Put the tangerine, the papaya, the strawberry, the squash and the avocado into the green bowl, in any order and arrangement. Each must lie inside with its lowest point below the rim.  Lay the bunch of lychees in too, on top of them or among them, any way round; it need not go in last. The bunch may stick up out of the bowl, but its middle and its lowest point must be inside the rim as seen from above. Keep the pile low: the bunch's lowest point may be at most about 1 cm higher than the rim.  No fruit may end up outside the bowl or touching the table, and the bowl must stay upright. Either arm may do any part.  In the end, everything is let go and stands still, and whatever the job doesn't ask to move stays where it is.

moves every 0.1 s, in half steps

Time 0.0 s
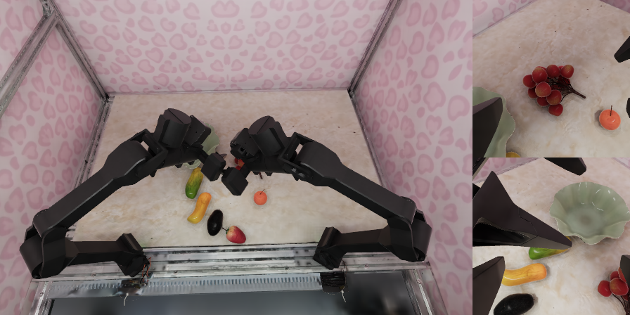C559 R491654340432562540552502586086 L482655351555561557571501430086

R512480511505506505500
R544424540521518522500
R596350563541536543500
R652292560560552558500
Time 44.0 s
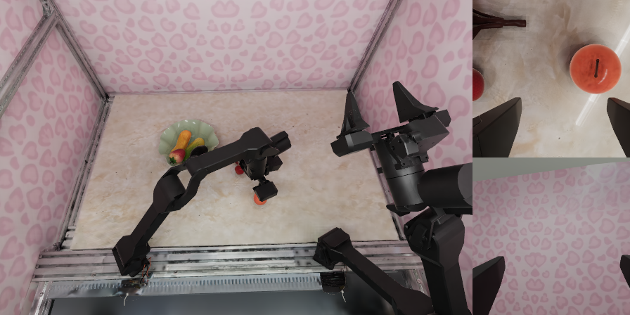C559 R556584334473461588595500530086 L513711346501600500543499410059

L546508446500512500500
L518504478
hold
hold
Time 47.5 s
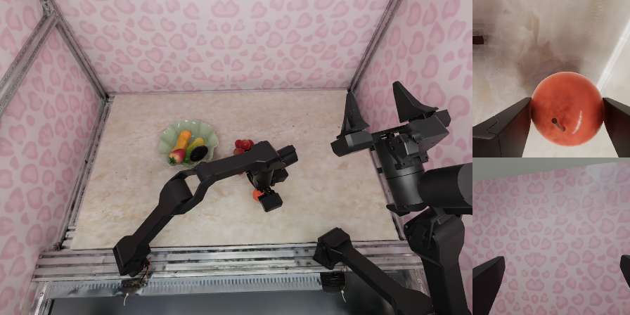C559 R556584334473461588595500530086 L516719344501600500541499409045

L497478505
L500490502
hold
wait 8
L492486525503494497490
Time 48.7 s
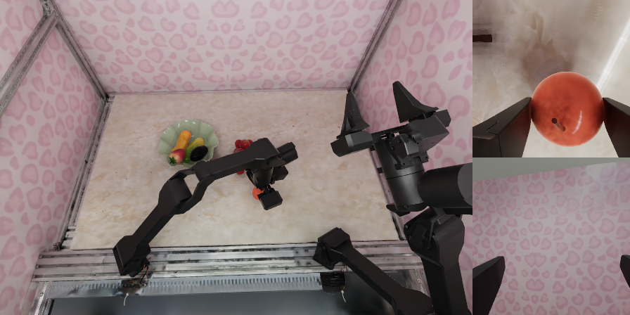C559 R556584334473461588595500530086 L516716345501600500541499409044

L466450586513476491490
L430406652527458484490
L394380678533448481490
L383384657533450483490
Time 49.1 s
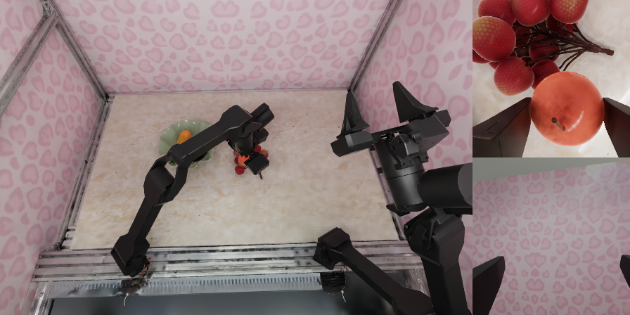C559 R556584334473461588595500530086 L500698373509598519565508425044

L411420602521466491490
L461466540509486496490
L495494505
L503502497
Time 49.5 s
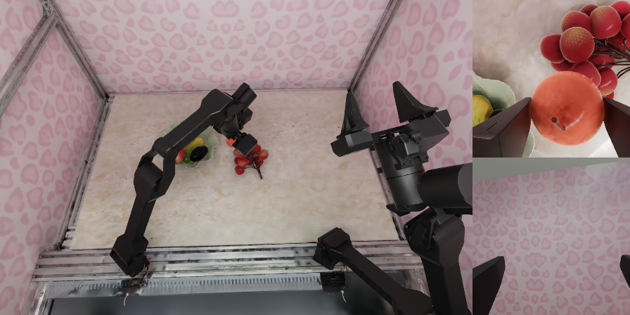C559 R556584334473461588595500530086 L493691382509596526573512432044

hold
hold
hold
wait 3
L483512520500494502490
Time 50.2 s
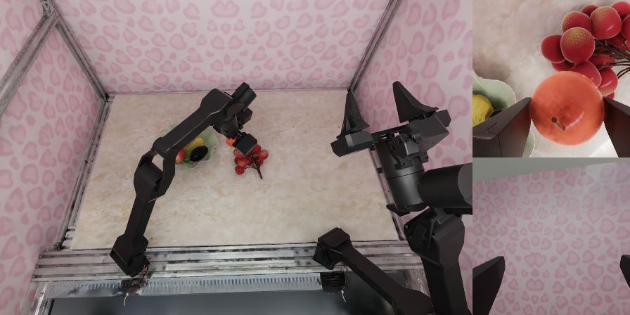C559 R556584334473461588595500530086 L492691382509596526573511433044

L433538570501476504490
L372568617502456509490
L328586631503446513490
L327582610501450513490
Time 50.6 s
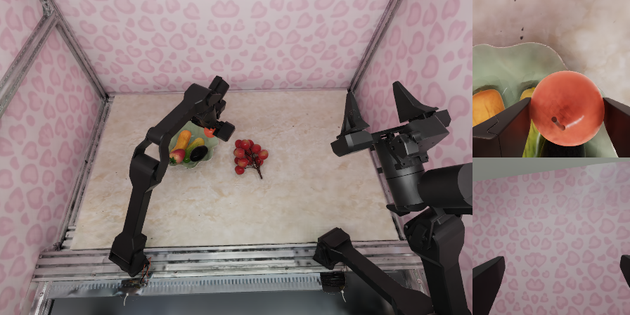C559 R556584334473461588595500530086 L466705403495596528588517457044

L377554566500466508490
L448522526501486502490
L493502504
L504500499
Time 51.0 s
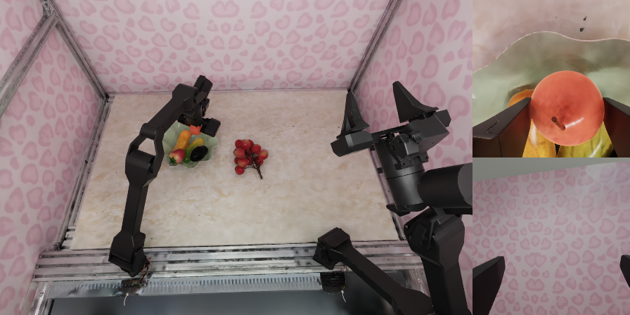C559 R556584334473461588595500530086 L455710409490596527592519466044

hold
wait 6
L500512502496500501490
L499524504491500502490
L499528504491500504490
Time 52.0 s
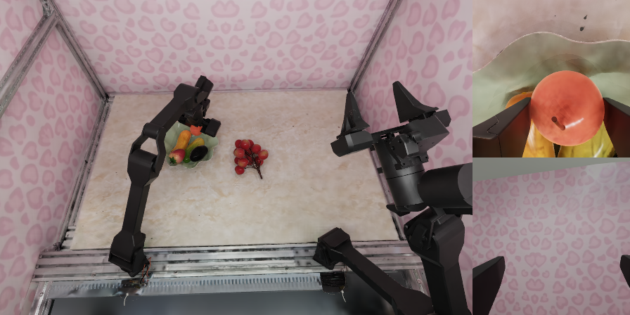C559 R556584334473461588595500530086 L455712409489596524592519466044

L500520502493500502490
L502514500
L500514500
L500514498500500500514
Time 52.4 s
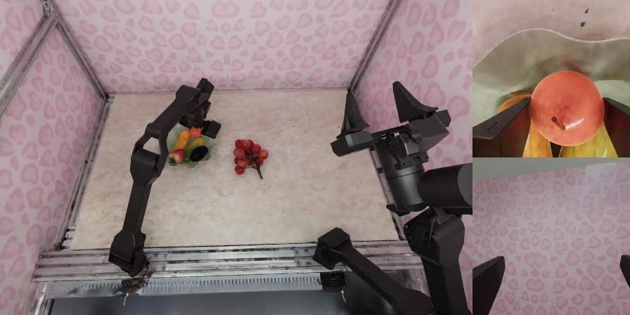C559 R556584334473461588595500530086 L454716409489597522592519465045

L500508500
L500502500500500500515
L500498498
L500486500
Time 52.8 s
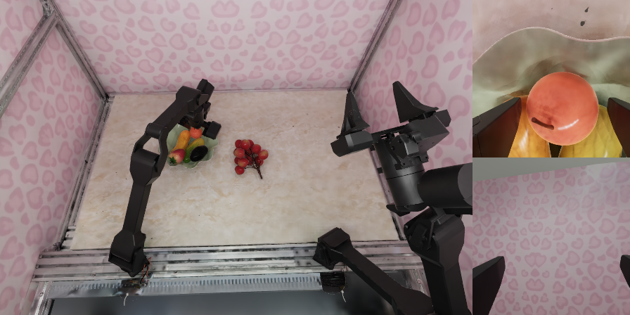C559 R556584334473461588595500530086 L455716409489597523592519465060

L500474500504500499500
L500470500
L500472498504500499500
L500470500504500499500
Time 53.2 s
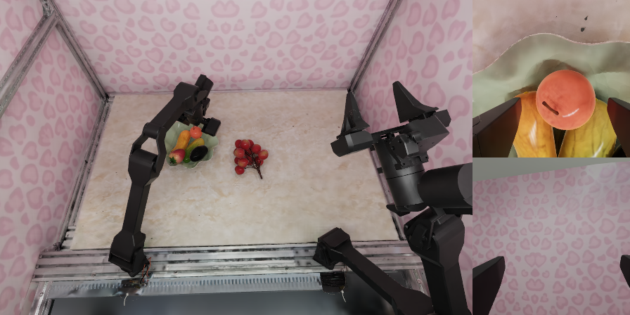C559 R556584334473461588595500530086 L455710409490596525592519466060

L500472498504500499500
L500480500
L500494500
hold
